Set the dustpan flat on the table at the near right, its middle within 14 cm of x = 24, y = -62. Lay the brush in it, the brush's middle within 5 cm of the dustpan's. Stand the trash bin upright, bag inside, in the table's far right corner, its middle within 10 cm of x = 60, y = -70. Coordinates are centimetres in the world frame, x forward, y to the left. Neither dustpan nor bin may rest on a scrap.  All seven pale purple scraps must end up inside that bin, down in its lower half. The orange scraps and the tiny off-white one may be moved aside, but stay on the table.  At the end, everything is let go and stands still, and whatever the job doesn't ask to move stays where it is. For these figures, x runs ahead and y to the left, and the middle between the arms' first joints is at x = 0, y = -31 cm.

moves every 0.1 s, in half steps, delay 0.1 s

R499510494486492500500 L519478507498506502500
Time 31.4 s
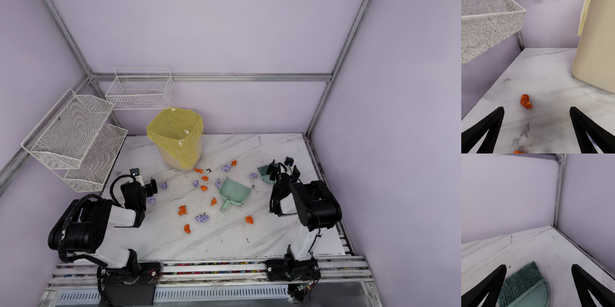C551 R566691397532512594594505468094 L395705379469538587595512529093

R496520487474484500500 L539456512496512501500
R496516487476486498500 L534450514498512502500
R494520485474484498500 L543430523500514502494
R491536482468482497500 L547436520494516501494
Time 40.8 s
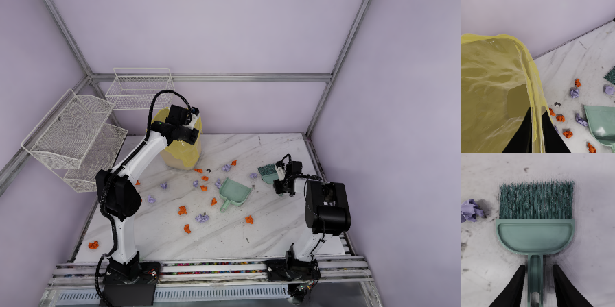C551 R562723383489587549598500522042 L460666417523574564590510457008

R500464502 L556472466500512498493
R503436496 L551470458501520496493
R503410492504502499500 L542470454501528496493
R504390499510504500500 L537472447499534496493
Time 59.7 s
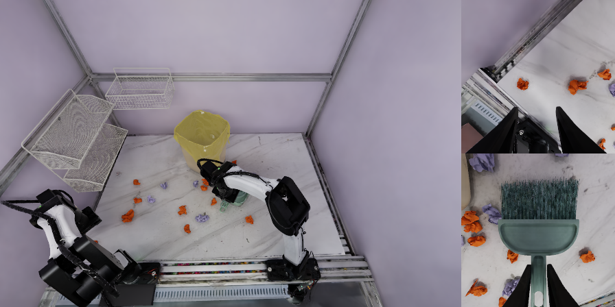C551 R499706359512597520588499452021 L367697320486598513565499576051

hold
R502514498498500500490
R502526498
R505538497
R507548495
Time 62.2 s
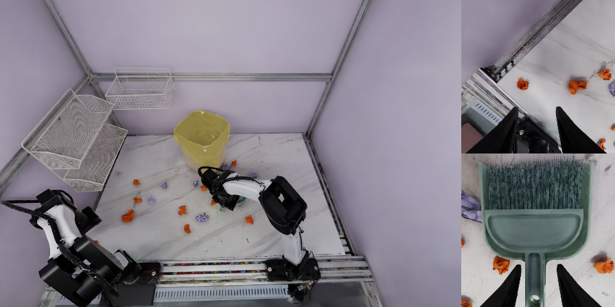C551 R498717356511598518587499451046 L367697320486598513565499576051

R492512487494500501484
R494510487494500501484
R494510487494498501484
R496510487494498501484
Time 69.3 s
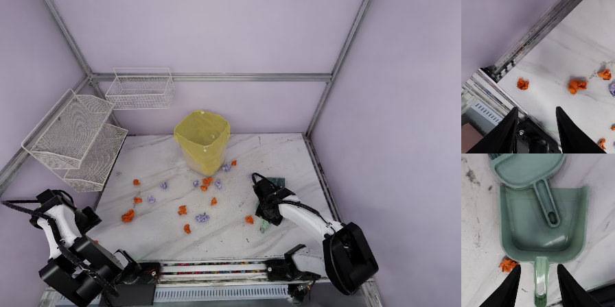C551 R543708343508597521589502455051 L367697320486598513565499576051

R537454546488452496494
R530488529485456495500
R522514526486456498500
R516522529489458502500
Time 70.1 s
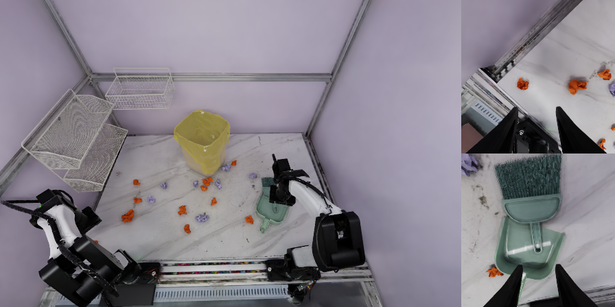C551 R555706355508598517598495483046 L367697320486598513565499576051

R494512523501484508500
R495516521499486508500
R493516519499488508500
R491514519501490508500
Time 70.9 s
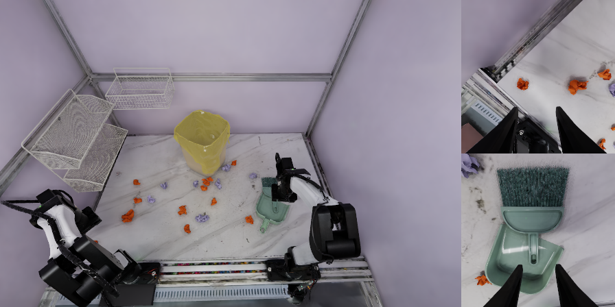C551 R558709359506598518600495492046 L367697320486598513565499576051

R487506504499496506500
R487506504499498506500
R485506504499498508500
R486506502499498508500
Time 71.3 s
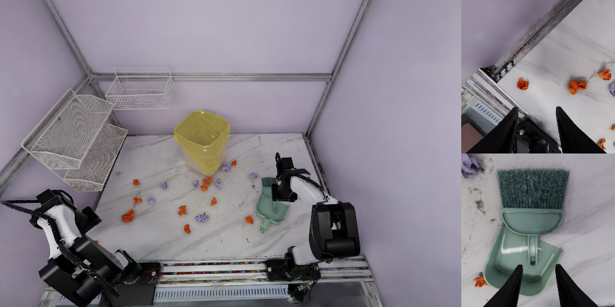C551 R558709360506598518600495493046 L367697320486598513565499576051

R488504502499498506500
R492502501
R496502501
hold
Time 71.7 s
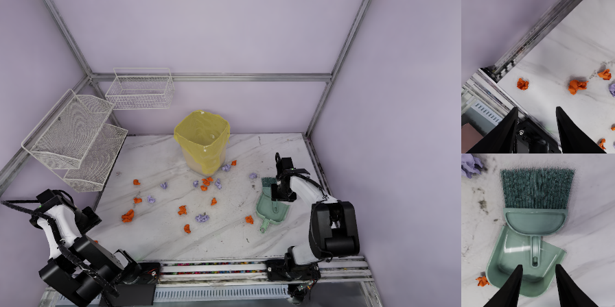C551 R556710360503598518600498493046 L367697320486598513565499576052

hold
hold
hold
R500516502
R499532504500502500500
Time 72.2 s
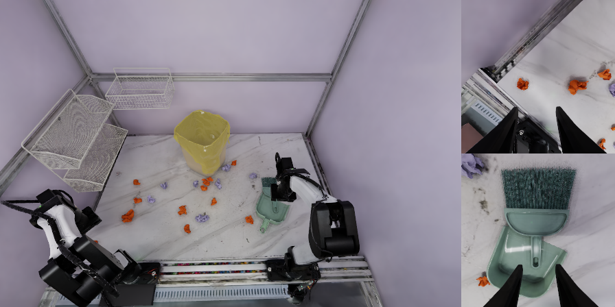C551 R556710360503598518600498494046 L367697320486598513565499576052

R499546504
R500552500498504500500
R500540500
R500532502
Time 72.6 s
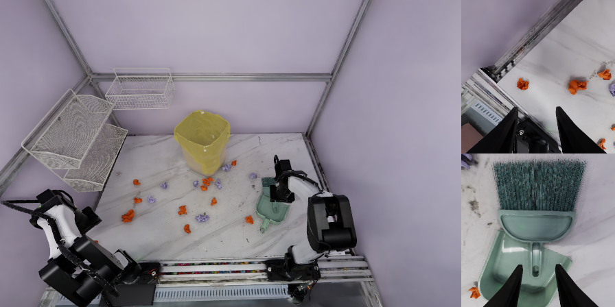C551 R556717361503599517600498494046 L367697320486598513565499576052

R498528502
R498530498500506500500
R499530496498506500500
R499524494498506500500
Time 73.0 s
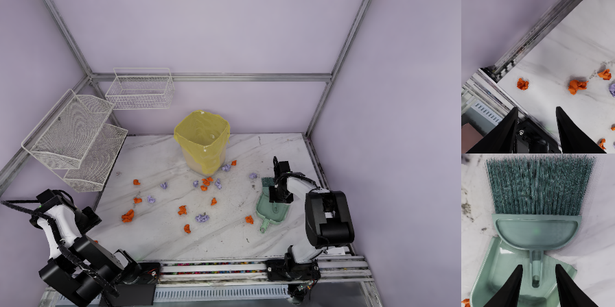C551 R556720362503598518600498493046 L367697320486598513565499576052

R499522494
R499522492
R497522491
R498520489
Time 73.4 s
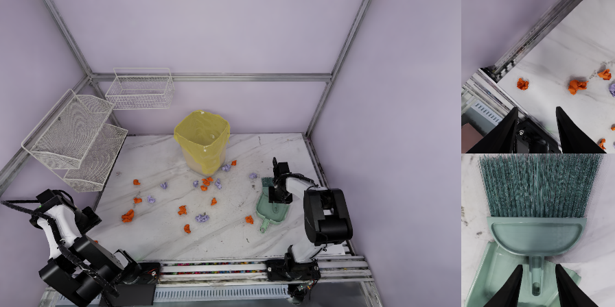C551 R556722363503598518600498492046 L367697320486598513565499576052

R498516489498504500495
R500512488498504500495
R500510488496504499490
R500510488496504499490
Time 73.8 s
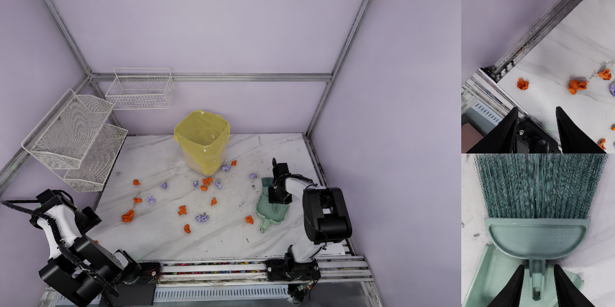C551 R556723363503598519600499492038 L367697320486598513565499576052

R500508488496504499490
R500508488496502499490
R499506492498502500490
R501504494498502500490
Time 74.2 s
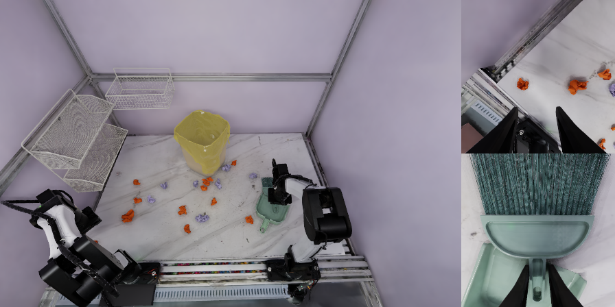C551 R555724362503598518600499491022 L367697320486598513565499576052

R503502494498500500490
R503502494498500500490
R503502494498500500495
R503502494498500500495
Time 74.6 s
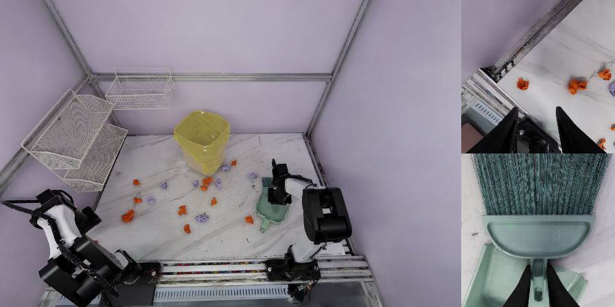C551 R555724362503598518600499491021 L367697320486598513565499576052

R503502494498500500495
R503502494498500500505
R501502494
R501502494
R501502496
R501502496
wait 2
R495474491496506501500
R490444484493512503500
R483404467487522504500
R472368461487528506500
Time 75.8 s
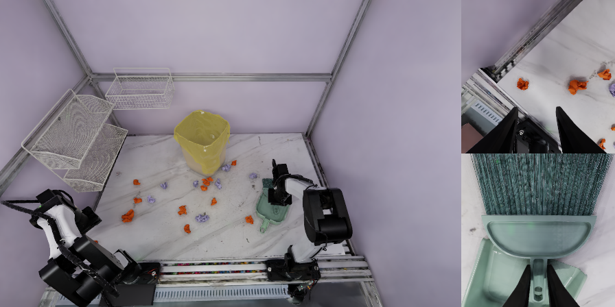C551 R555721358503599512599498487021 L367697320486598513565499576052

R461376455487534508500
R457404438482538509500
R464442431478534509500
R466470432477534506500
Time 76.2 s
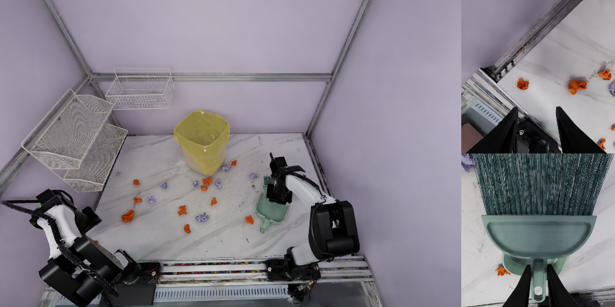C551 R550707351502600504596499473021 L367697320486598513565499576052

R468478448483530507500
R468484458489528506500
R471486465493524507500
R480488474495518505500
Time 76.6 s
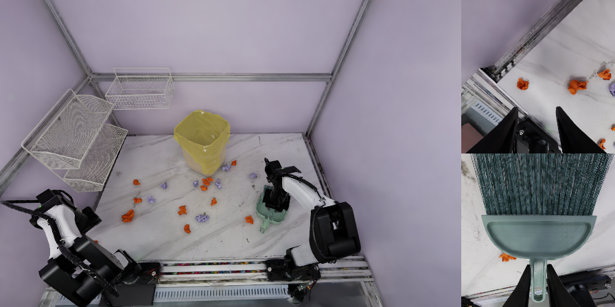C551 R546707343500600493592497462021 L367697320486598513565499576052

R483488481497516506500
R484490485499514504500
R484492485499512504500
R484492487499510504500
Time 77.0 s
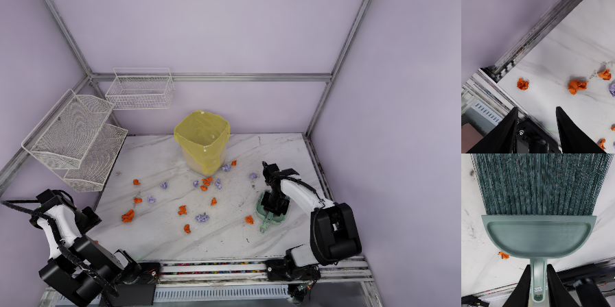C551 R544708339499599490590496456021 L367697320486598513565499576052

R483492491499510506500
R483492491501508506500
R483492493501508504500
R486490498503506505500
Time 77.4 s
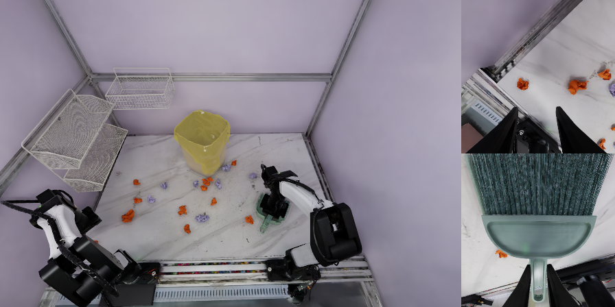C551 R543710336499599486588495453021 L367697320486598513565499576052

R489486506505504505500
R491484509505502505500
R490484511508502503500
R492484511508502503500
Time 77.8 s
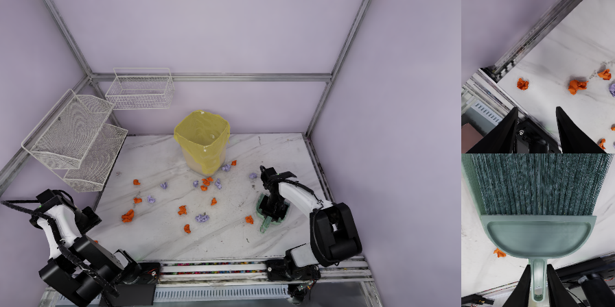C551 R543710335498599486588495452021 L367697320486598513565499576052

R492484511508502503500
R492484511506500503500
R492488509
R495490507
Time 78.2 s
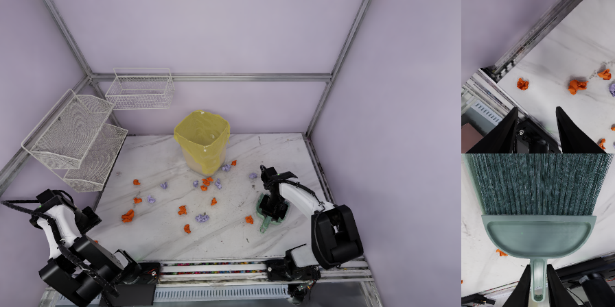C551 R542709336498599488587496451021 L367697320486598513565499576052

R497494504
hold
hold
hold
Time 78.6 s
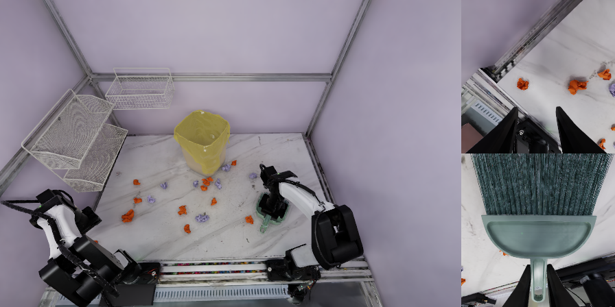C551 R542708337497599489587497451021 L367697320486598513565499576052

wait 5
R500510502
R500520502
R500530502
R500540500
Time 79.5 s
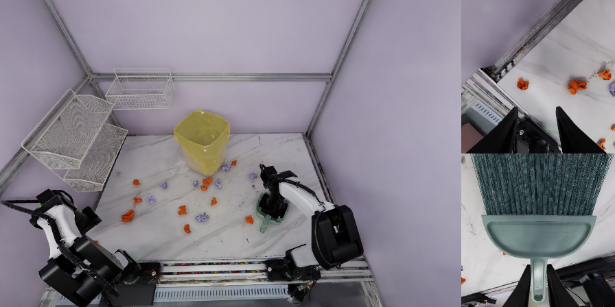C551 R542709337497599490587497451021 L367697320486598513565499576052

R503540496
R502536498
R500528500498500500525
R500524500498500500525
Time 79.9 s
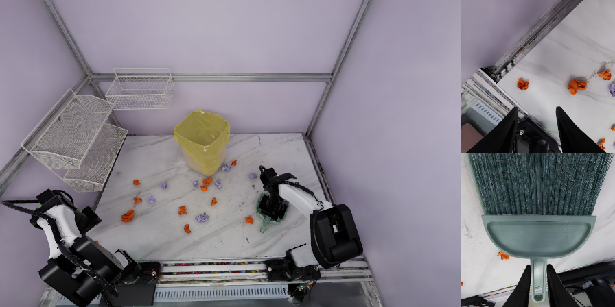C551 R542711337497599490587498451030 L367697320486598513565499576052

R503522496496500499516
R503522494
R503522492
R503520492
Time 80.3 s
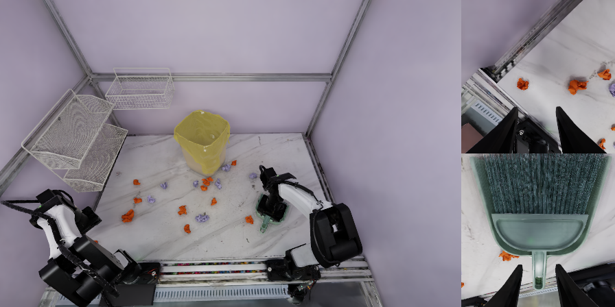C551 R542712338497599490587498451046 L367697320486598513565499576052

R502492498
R503458507
R490422523
R478396533
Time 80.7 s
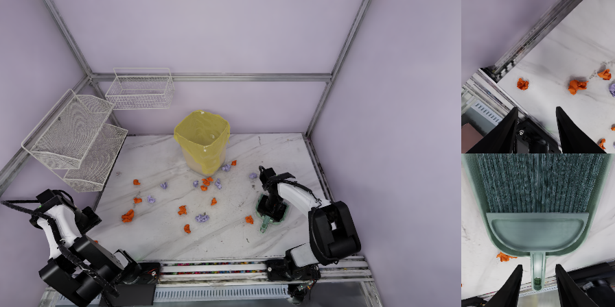C551 R541709339497599489587498451046 L367697320486598513565499576052

R466396535
R457410526492500499500
R473448504488502496500
R492474489488504496500
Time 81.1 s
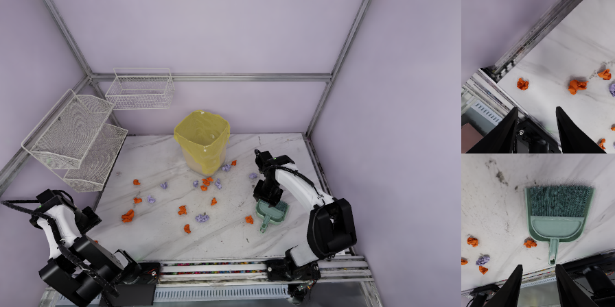C551 R534694348495600493588501453046 L367697320486598513565499576052

R505490479490504496500
R505492485492504497500
R504492490
R503494494
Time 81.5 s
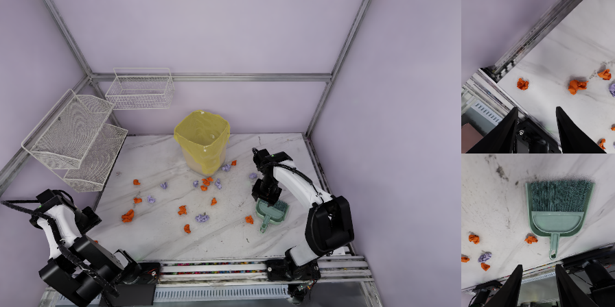C551 R534694346496599489587498451046 L367697320486598513565499576052

R501494496
R500494500
R500496502
hold
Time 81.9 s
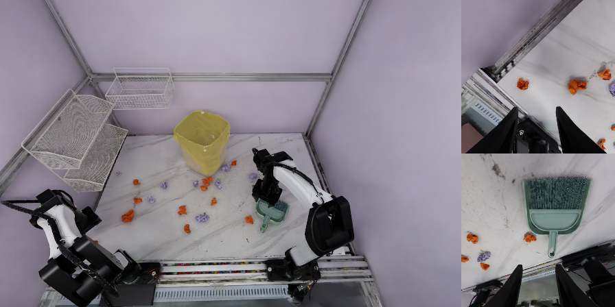C551 R535693345496599489587498451046 L367697320486598513565499576052

hold
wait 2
R483484516508486501500
R467468529516474503500
R451454541524462504500
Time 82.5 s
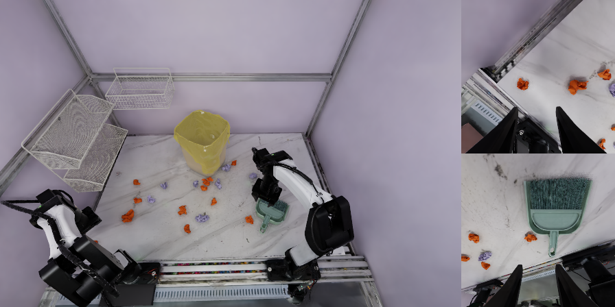C551 R532691347495599491589500454046 L367697320486598513565499576052

R450450545528458504500
R454450545528456502511
R456452548528454500511
R454450549528452500513
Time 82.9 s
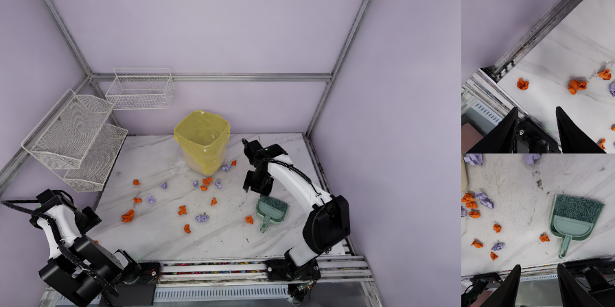C551 R522681354492600504596509474057 L367697320486598513565499576052

R452450549530452501508
R449450551530452501500
R449448551532452501500
R447448554534452501500
